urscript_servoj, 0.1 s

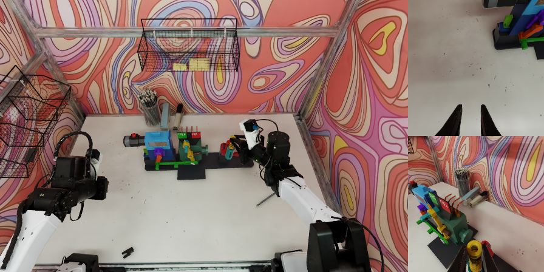R joints 7 76 45 14 -31 -7, 393 -170 235, 75 62 -24, 63 -78 -3, 17. L joints -5 52 50 -50 -1 0, 253 285 181, 61 -4 -79, -8 -100 -1, 22. Camera -129 -56 880, 64 0 -77, -1 -100 0
servoj([0.1274, 1.3259, 0.7861, 0.2501, -0.5491, -0.1291]) # right
rq_move(207) # right
servoj([-0.0904, 0.9022, 0.8661, -0.8687, -0.0201, -0.0008]) # left
rq_move(195) # left

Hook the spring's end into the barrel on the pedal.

servoj([0.1301, 1.3284, 0.7693, 0.2812, -0.5462, -0.1281]) # right
rq_move(245) # right
rq_move(194) # left
